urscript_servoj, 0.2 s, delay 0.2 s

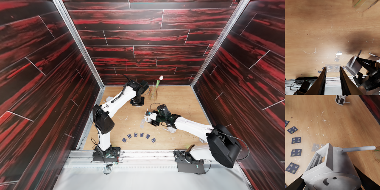R joints 40 85 43 -5 -18 -33, 253 -19 94, 29 65 -70, 96 -23 18, 72. L joints -36 112 113 -85 -3 -36, 318 86 193, 12 0 -99, 0 -100 0, 32. Camera -58 26 795, 63 4 -78, 5 -100 -1
servoj([0.7009, 1.4916, 0.7537, -0.0888, -0.3151, -0.5777]) # right
rq_move(61) # right
servoj([-0.6347, 1.9517, 1.9646, -1.4821, -0.0557, -0.6301]) # left
rq_move(169) # left

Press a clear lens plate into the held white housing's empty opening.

servoj([0.6530, 1.6889, 0.6981, 0.5216, -0.5512, -0.2168]) # right
rq_move(172) # right
servoj([-0.6299, 1.9465, 1.9638, -1.4723, -0.0718, -0.6256]) # left
rq_move(183) # left
